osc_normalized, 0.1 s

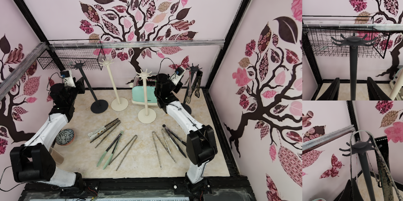R 482 -266 372, 70 -71 -1, -69 -67 -27, 3. L 500 326 354, 100 0 -1, 0 -100 0, 45. Camera -108 -95 883, 64 0 -77, -2 -100 -2

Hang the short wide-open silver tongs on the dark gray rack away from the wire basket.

[0.030, -0.021, -0.017, 0.000, 0.000, 0.000, 1.00, 0.000, 0.000, 0.000, 0.000, 0.000, 0.000, 0.02]
